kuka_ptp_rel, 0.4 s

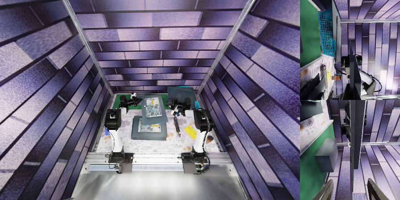R joints 5 119 62 60 -78 -86, 427 -107 196, 15 99 1, 0 -1 100, 51. L joints 0 122 71 52 74 -91, 481 146 200, 28 -96 1, -1 0 100, 3. Camera -99 47 920, 63 1 -78, 0 -100 -2

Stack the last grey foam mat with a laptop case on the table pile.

R: PTP_REL {A1 2.55, A2 -0.07, A3 0.20, A4 -0.78, A5 2.04, A6 -0.40}
R: GRIP(51.8)
L: GRIP(0.0)
